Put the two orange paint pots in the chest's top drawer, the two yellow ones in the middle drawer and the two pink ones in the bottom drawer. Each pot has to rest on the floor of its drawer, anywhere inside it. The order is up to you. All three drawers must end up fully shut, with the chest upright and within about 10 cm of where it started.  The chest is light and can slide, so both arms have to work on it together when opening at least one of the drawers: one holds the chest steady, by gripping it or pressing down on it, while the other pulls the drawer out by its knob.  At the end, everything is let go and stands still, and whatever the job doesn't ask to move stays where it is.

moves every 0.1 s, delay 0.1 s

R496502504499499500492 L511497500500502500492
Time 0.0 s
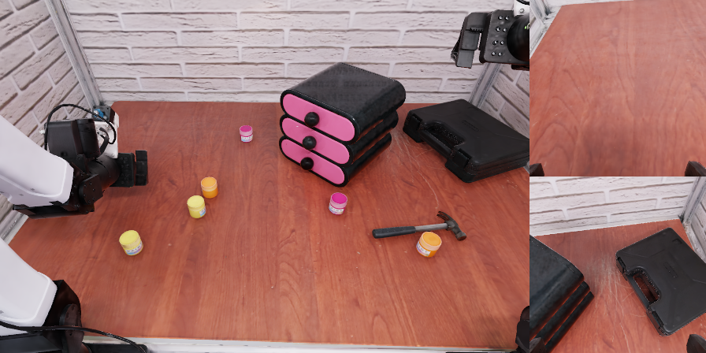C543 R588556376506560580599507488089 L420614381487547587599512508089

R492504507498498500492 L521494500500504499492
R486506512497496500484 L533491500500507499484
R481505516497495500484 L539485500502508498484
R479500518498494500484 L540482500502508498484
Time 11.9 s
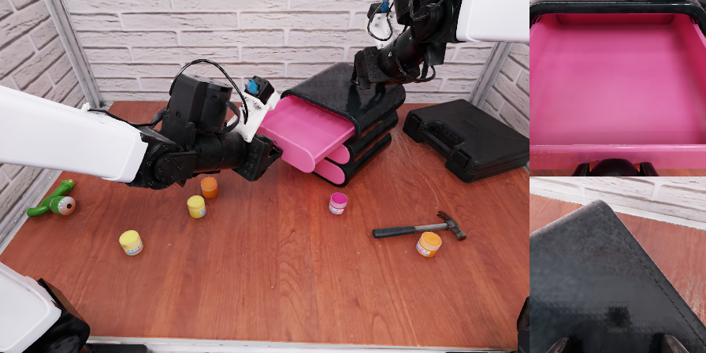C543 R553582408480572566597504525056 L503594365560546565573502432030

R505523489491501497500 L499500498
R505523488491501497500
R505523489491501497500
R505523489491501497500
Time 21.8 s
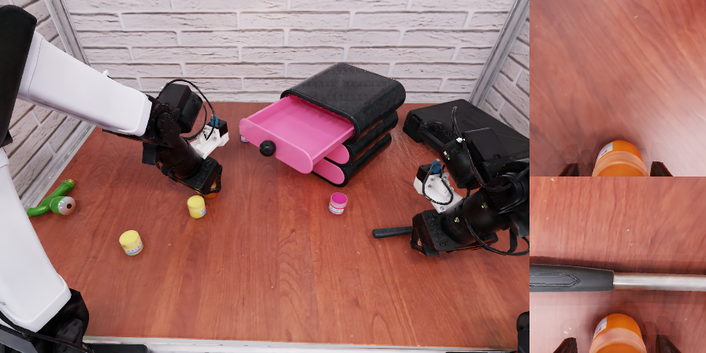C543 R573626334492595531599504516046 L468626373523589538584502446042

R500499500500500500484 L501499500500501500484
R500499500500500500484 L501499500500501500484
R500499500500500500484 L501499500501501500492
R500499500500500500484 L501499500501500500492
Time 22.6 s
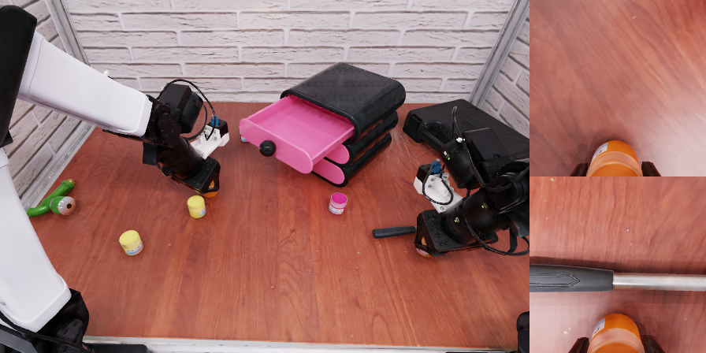C543 R573626334492595531599504516033 L468626373523589538584502446032

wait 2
R500493500 L499489500
R499486499 L499478499
R497477499 L498464498500501500490
R494470502502499501490 L499451500
R492468501501498501490 L499444501503501499490
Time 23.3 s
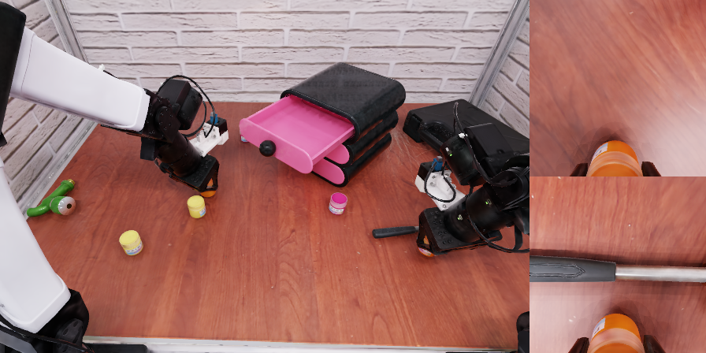C543 R572622334492595530599503517033 L468622372522590537584501446032

R491470499500498500490 L499446499
R489472499499497500490 L499450496500502500490
R488472501499497500490 L501453496
R488473505499498500490 L504452498499503501490
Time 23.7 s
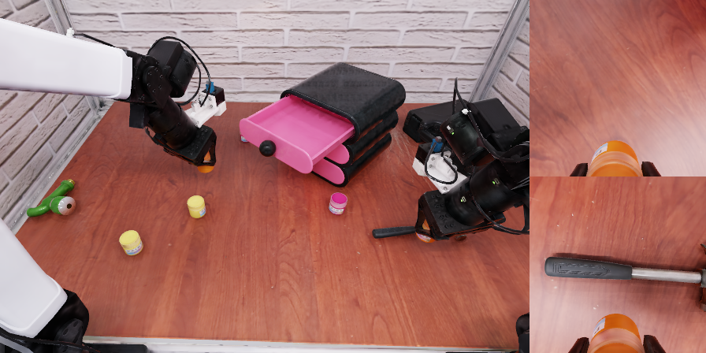C543 R569613334490594531598504521033 L468607374524589540584502445032

R487474508500498500490 L507452499499503501490
R487476511499497500490 L511453501499503501490
R486478513499497499490 L512456502498503501490
R486478515499497500490 L516463503497502501490
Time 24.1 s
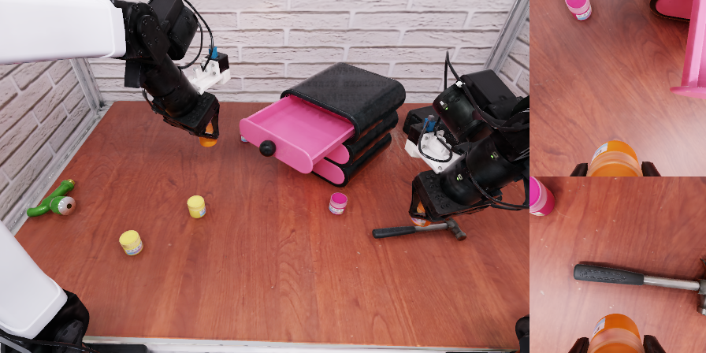C543 R564605337488595531597504525033 L472591376525588541582503443032

R485479517500496500490 L518471505496501502490
R486479517500496500490 L522477505495501502490
R485479517500495500490 L524479507496500502490
R484479518500495500490 L528485507497500502490
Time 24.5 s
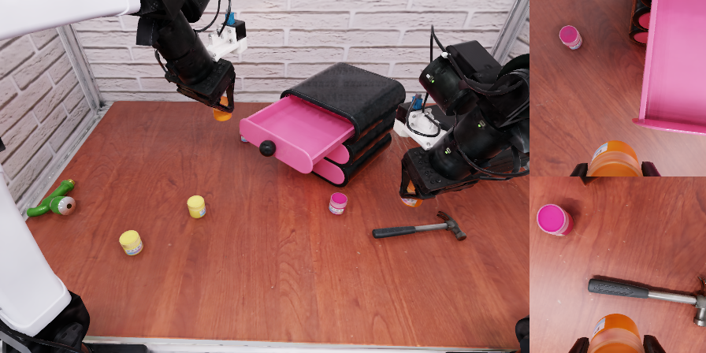C543 R560598342488595530596504528033 L480580379528588539580502440032

R484479518500494500490 L530490507497499502490
R484479517500494500490 L532499505497499503490
R483479517500494500490 L532504505498498503490
R483480516500493501490 L528509504499498502490
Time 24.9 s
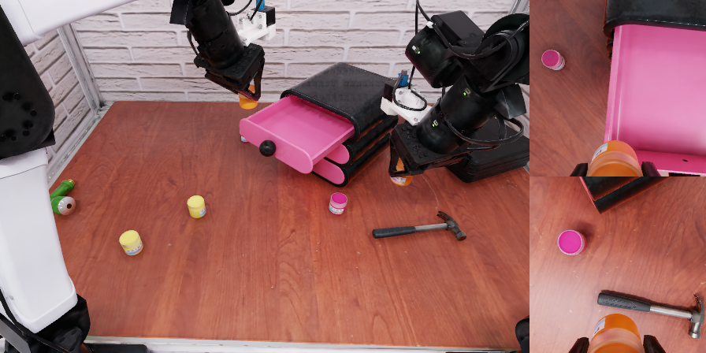C543 R555592348487595530595503533033 L493576381528588537578501438032

R483480517500493501490 L525511503
R483481516499493501490 L519511505
R482481516499494501490 L518509508502497501490
R481481515499494501490 L515506510503498500490
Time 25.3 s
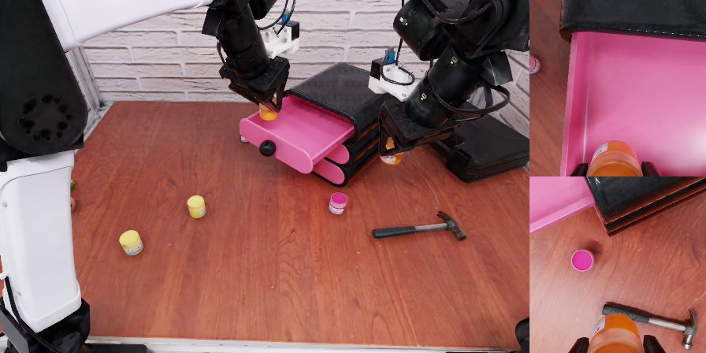C543 R551585354486594530593502537033 L501581379527590533578500437032

R481482515499494501490 L513504511503498499490
R481482515499494500490 L510503510504498499490
R480482515499494500490 L509504510504498499490
R481484513498494500490 L508505509503498500490
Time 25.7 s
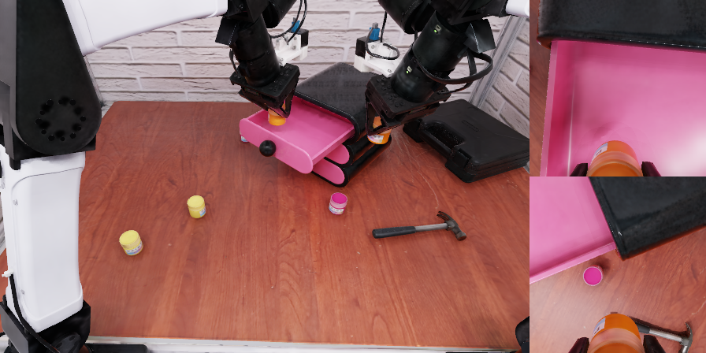C543 R546579359485594529591502541033 L505584379527590534578500437032

R483486511498495501490 L506509508
R487490508498496501490 L503511507
R491495504498497501490 L503512507
R494498501498497500490 L503513506
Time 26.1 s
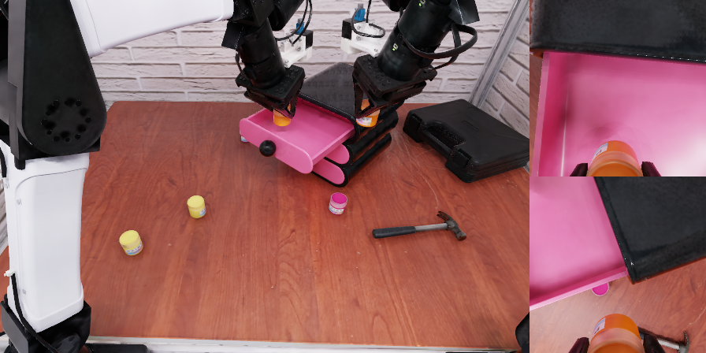C543 R541574363484594529590502544033 L507585380527590535578500438032

R496500501 L502511505
R496501502 L502512506
R495500502 L501512506
R495500503 L501512506
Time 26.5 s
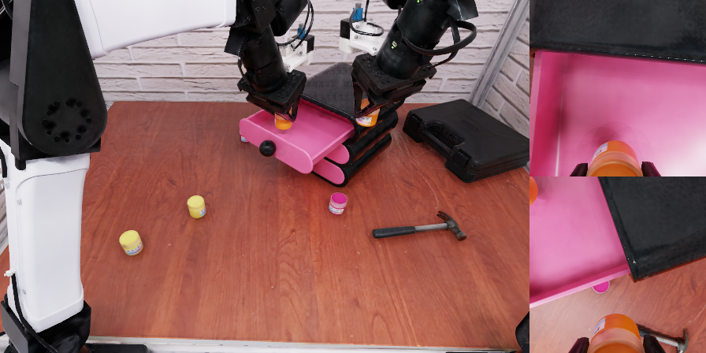C543 R541574363484595527589502545033 L508587380527590535578500438032

R496500503 L500513505
R497500502 L500513506
R498500501 L500512506
L500508506
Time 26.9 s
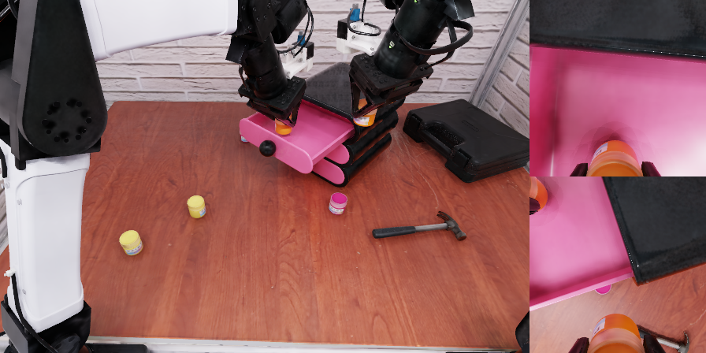C543 R540574363483595526589503546033 L508590380527590534578500438032

L500505506
L500505505
L499505505
L499505504
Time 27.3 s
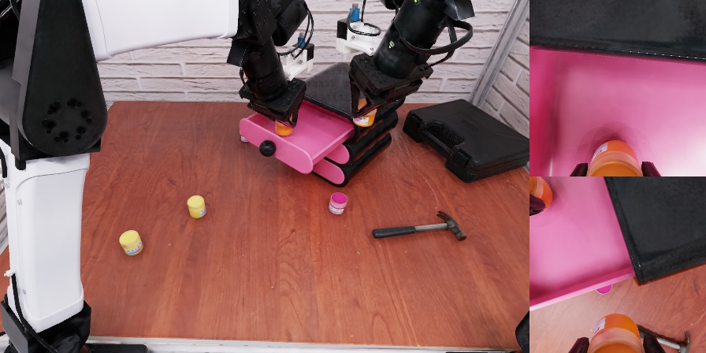C543 R540574363483595526588503547033 L508591381527590535579501438032

L499504503
L499502502
L500501500
hold
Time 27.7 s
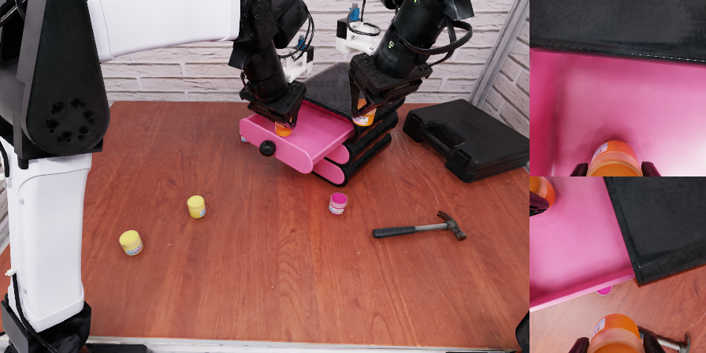C543 R540574364483595527588503547033 L508592382526590536579502439032

hold
hold
L500500500500501500527
L500500500500501500527
L500500500500501500518
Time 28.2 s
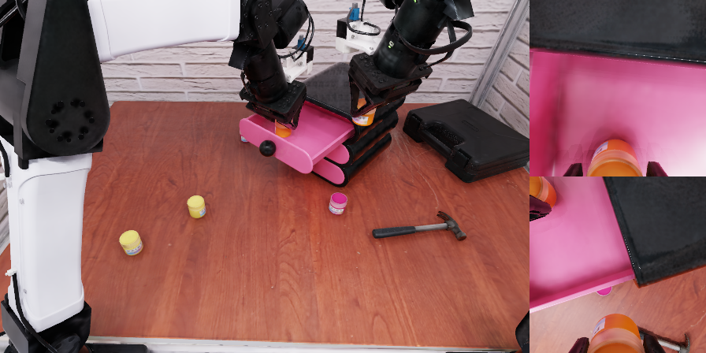C543 R540574364483595527588503547033 L508592382526589536579502439048

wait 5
L497490496502501499500
L495479493504501497500
L491467486508502494500
L489451481513502490500
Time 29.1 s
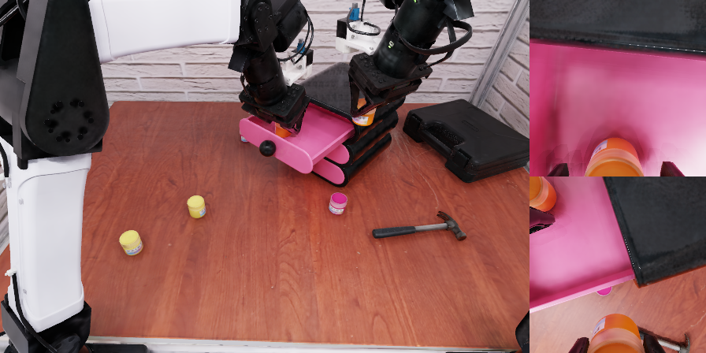C543 R540574364483595527588503547033 L507593380525590535579502438057

L487443477517503487500
L489443477519503485500
R491499504 L490458478518504485500
R481499509500499501490 L492471480515504487500
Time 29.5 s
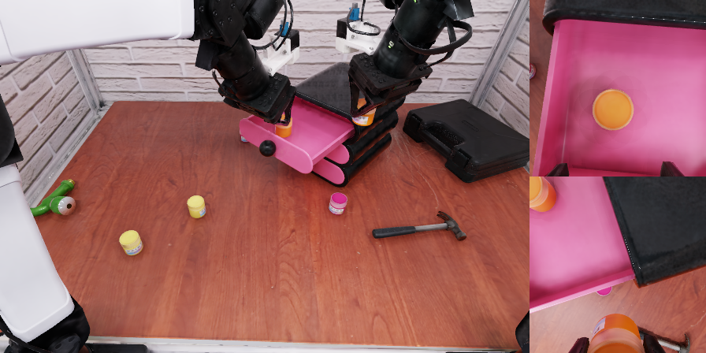C543 R540574364483595527588503547033 L501582372534582545578503437057

R470499514500497501490 L494484481514504487500
R466501514499497500490 L495489483515504487500
R467501513499497499490 L494498483517504485500
R469502511498497499490 L495502484520504483500
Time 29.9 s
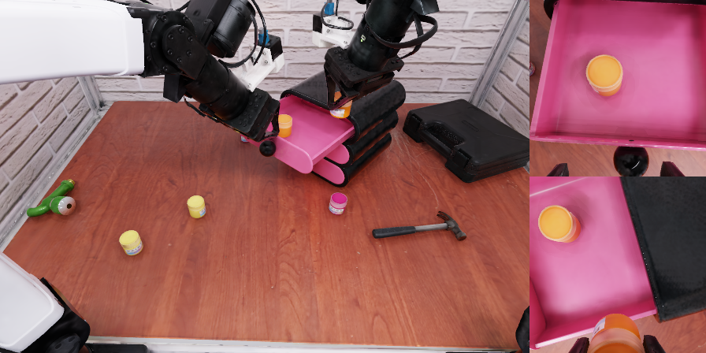C543 R529574370480594527586504551033 L497583364542575551576502435057

R480504506 L498503489520504483500
R489506503 L502500494520504483500
R497509499 L507490503518503484500
R499509499498500498490 L509483506516503486500
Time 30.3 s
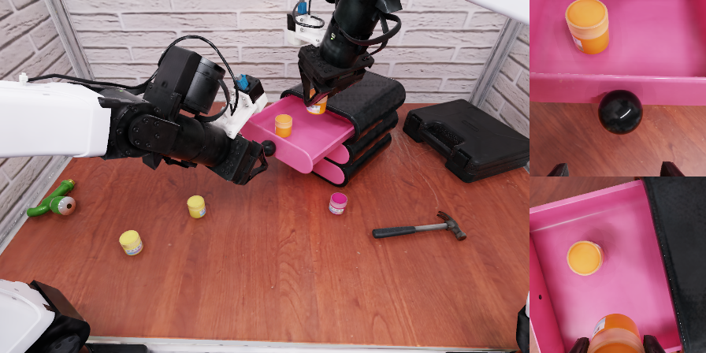C543 R521575373479594526585504553033 L493594357550566557574501433057

R499513499 L510479509515502488500
R499518499499499499490 L509481509513502489500
R500522499 L509485509511501491500
R500520499 L509487509510501492500
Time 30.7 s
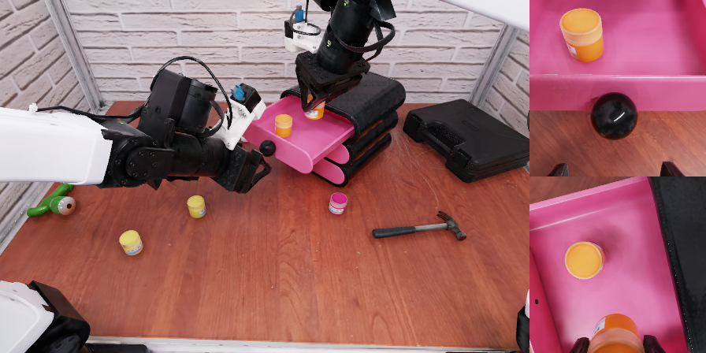C543 R521579373480595525585504553033 L495595358556557561573501432057

R500512500502498500490 L511489511509501493500
R500508500503498501490 L510492511508501493500
R500506499502498501490 L511492511506501494500
R501503498503499502490 L511491511506501495500
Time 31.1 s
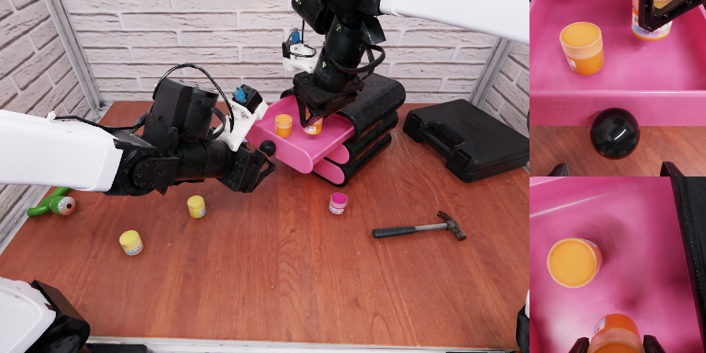C543 R521586373481596523584504554033 L497596360558551563573502432057

R501500498503499502490 L509489509505501495500
R501502498503499502490 L506486507505501496500
R501501498503499501490 L505484505505501496500
R501501498503499501490 L505484504505501496500
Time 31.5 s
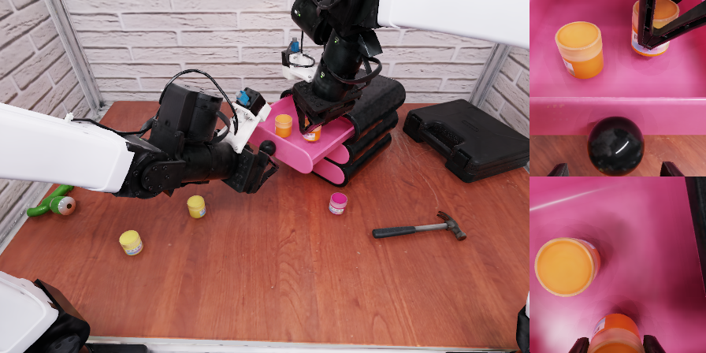C543 R521590374481596523584504554033 L499597362558550564573502432057

R502498497 L504484504504501496500
R502498497 L504485504504501496500
R502498497 L503487503504501497500
R502498497 L504488502503501497500
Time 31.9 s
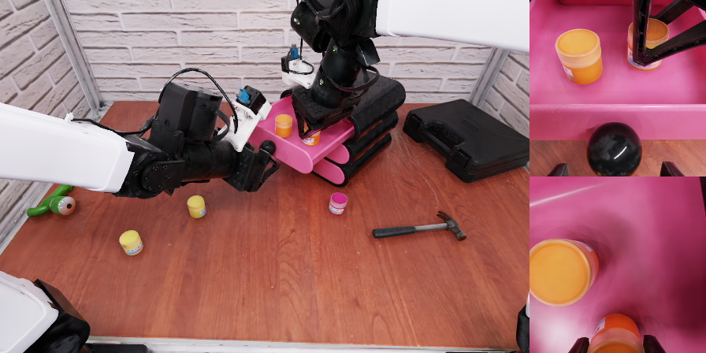C543 R521592374481595523584504554033 L499596362559549564573502431057

R502498496 L502490502503500498500
R502498496 L501492502
R503498495 L501493501
R503498495 L500494501
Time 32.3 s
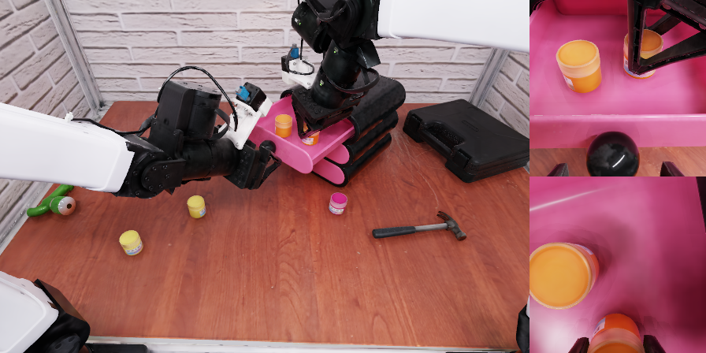C543 R520592374480595525584504554033 L500595362560547565572502431057

R503498495 L499496501
R503498495
R503498495
R503498495 L500502500
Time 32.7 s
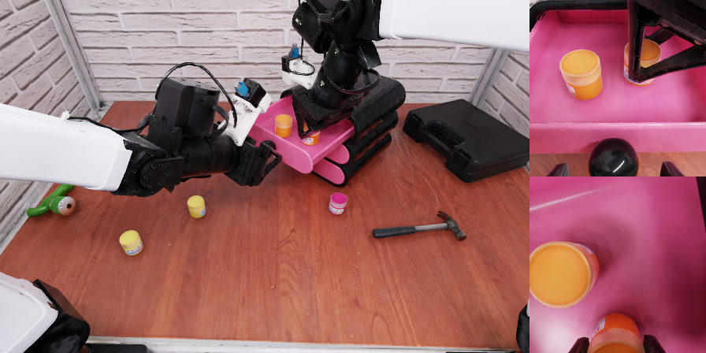C543 R521592374480595525584503554033 L500593363561545565572502431057

R502498497 L499502500
R501498498 L499502500
R501498499 L499502500
hold
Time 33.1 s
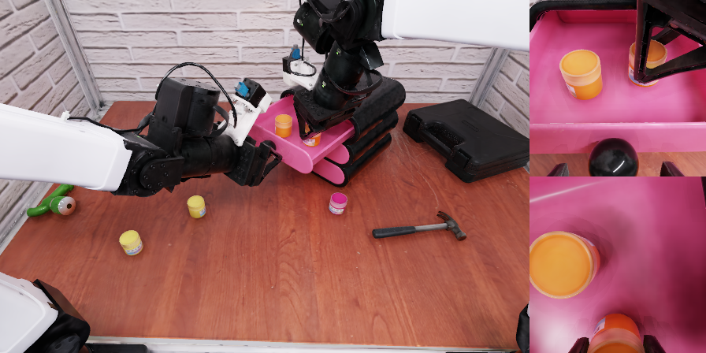C543 R521592373480595525584503555033 L500593363561545565572502431057

hold
hold
hold
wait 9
R499499501500500500514
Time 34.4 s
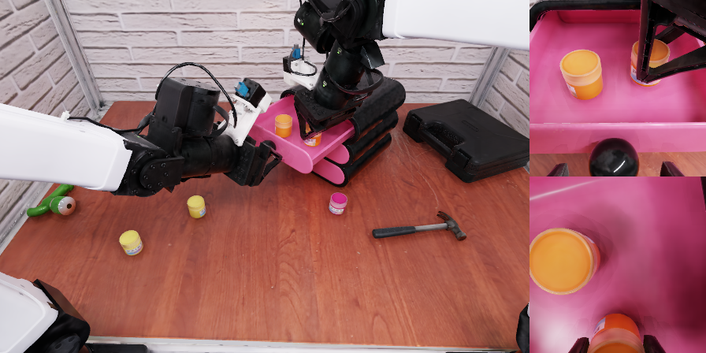C543 R521592373480595525584503555033 L500593363561545565573502431057

R499499501500500500512
R499499501500500500508
hold
hold
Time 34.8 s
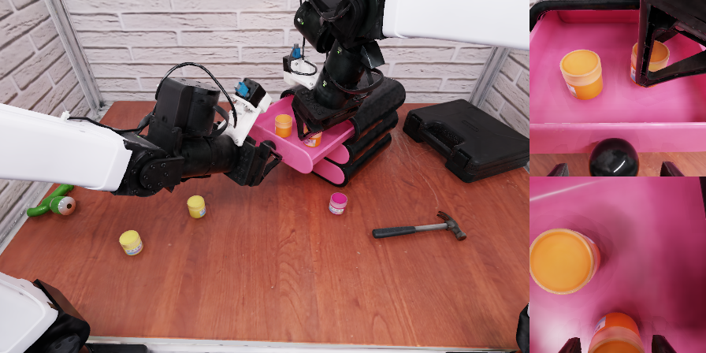C543 R521591373480595525584503555044 L500593363561545565573502431057

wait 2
R500503500
R502493498501500502500
R503483495503500503500
R506472489506500505500
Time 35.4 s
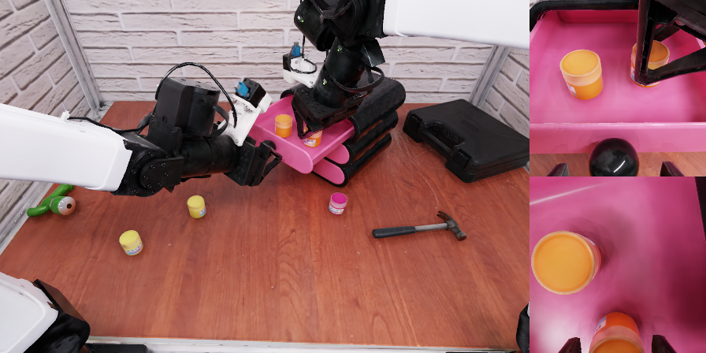C543 R521590373480594526584503555044 L500593363561545565573502431057

R509464483509500507500
R512467477509500507500
R511473476508500506500
R508486481506500505500
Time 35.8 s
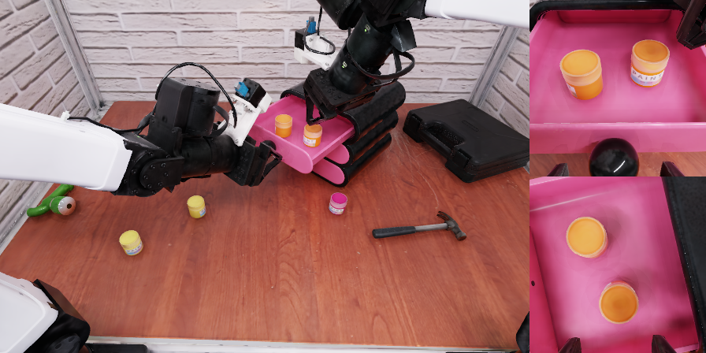C543 R524579367473590534583504556044 L500593363561545565573502431057

R506497485505500503500
R507507483504501503500
R508512480505501503500
R509516476505502504500
